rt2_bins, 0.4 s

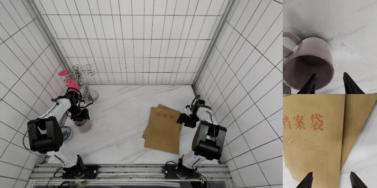R 288 -350 81, 18 31 -93, -18 -92 -34, 60. L 309 340 101, 6 -11 -99, 13 -98 12, 47. Camera -126 -59 899, 64 0 -77, 0 -100 0

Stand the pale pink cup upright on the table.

0 128 128 128 128 128 128 89 127 127 107 128 129 128 128
